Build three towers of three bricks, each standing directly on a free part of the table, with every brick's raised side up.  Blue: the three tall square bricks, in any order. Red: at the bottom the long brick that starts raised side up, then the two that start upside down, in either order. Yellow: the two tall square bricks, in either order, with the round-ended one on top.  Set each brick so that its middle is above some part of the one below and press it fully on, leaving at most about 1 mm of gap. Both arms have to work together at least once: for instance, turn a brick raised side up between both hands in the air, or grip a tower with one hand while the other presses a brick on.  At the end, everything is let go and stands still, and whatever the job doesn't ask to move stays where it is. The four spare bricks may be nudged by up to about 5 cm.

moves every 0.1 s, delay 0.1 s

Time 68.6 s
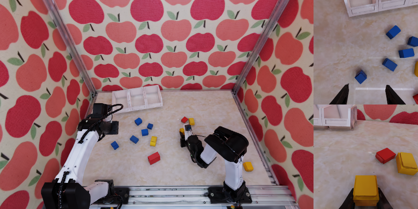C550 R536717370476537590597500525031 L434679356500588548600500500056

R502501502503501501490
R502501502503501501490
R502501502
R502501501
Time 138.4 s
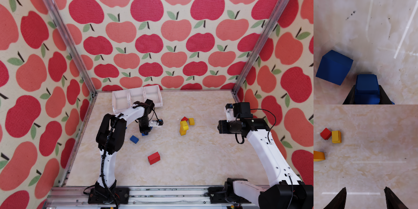C550 R586679354500588548600501498059 L476717371502600499517499402031

L491450502511490487490
L484446503518484478490
L473448506525480471490
L472454515529479468490
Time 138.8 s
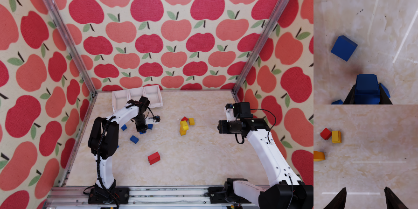C550 R586679354500588548600501498059 L471708369511599507528503404031

L472464521532481466490
L471470526535483466490
L466471528537485466490
L462466531541486467490
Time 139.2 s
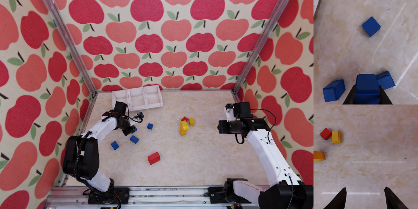C550 R586679354500588548600501498059 L454704369533587537558513419031

L454460534543488467490
L448455534545490469490
L442452534542493472490
L440452530540496475490
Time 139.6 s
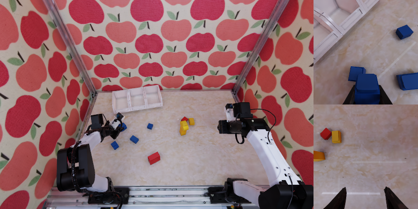C550 R586679354500588548600501498059 L433701375542559569579513441031

L441467526533500477490
L442482518527501479490
L458500513521503482490
L469507512519504485490
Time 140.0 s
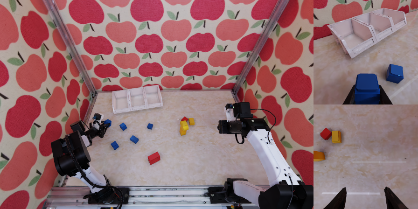C550 R586679354500588548600501498059 L411705380545534583588499453031

L485506510518505491490
L494504508516504494490
L498494506515504500490
L498488504514503503490
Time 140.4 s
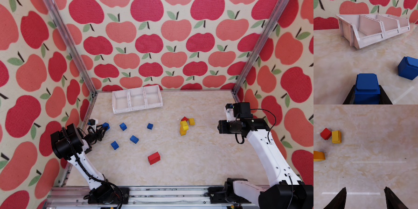C550 R586679354500588548600501498059 L408714382549523584587489452031

L498489503511502504490
L499491502509502504490
L499493501508502504490
L499494501507502504490
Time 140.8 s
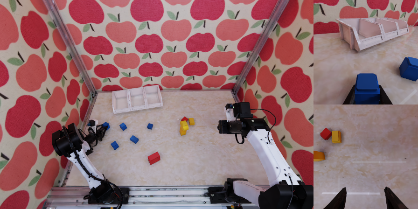C550 R586679354500588548600501498059 L407714383550519585587492451031

L499496500506502504490
L499497500505501503490
L499498500505501503490
L499500500504501502490
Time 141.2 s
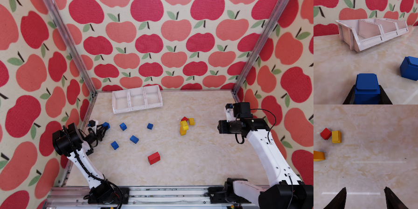C550 R586679354500588548600501498059 L408714383550517585586495450031

L499499499503501502490
hold
L499499499
L499499499
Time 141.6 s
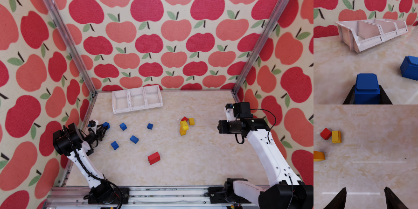C550 R586679354500588548600501498059 L408715383551516585586496449031

L499499499
L499499499
hold
hold
L499500499
L500502499
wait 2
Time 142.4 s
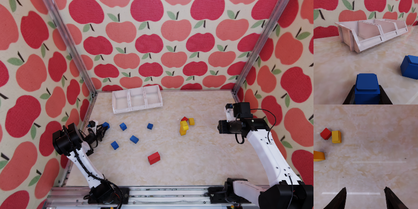C550 R586679354500588548600501498059 L407715383551515585586497449031

hold
hold
L500503500
L500504500
L500504500
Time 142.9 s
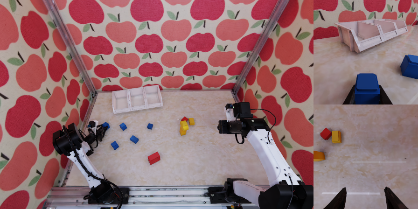C550 R586679354500588548600501498059 L407715383551515585586498449031

L500503500
L500503500
L500503500
L500503500
L500503500
L500503500
L500503500
L500503500
L500503500
L500503500
L500503500
L500502500
L500502500
L500502500
hold
L500500500
L500498501
L500498501500500499526
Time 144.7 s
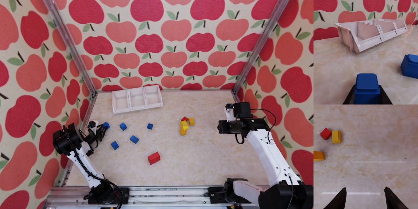C550 R586679354500588548600501498059 L407715383551515585586499449031

L500498501500500499526
L501496501501500500518
L501493501
L501493501
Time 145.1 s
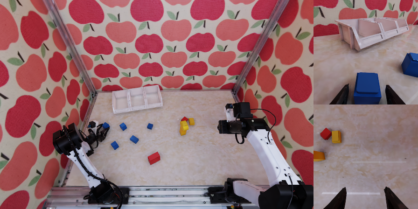C550 R586679354500588548600501498059 L407716383550516585586496450055

L500493501
L500493501
L500493501
L500494501
L500494500
L500494500502501502500
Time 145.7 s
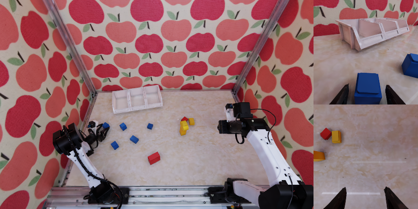C550 R586679354500588548600501498059 L407716383550516585587495450055

L501494500502501502500
L501494501502501502500
L501495500
L500495501
L500495501
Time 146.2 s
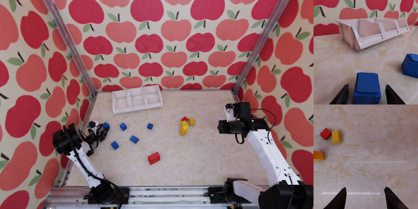C550 R586679354500588548600501498059 L407716383550516585587495450055

L500495501
L499497501
L500498500
hold
